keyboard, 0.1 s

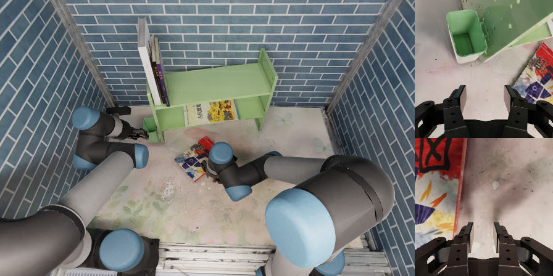R 5 962 434, -10 98 14, 77 17 -62, 25. L -293 817 552, 32 88 34, 95 -28 -15, 47. Camera 1000, -1 83 55, 100 2 0

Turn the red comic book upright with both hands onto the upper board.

L> d9 f13 w1 k1 q4 l2
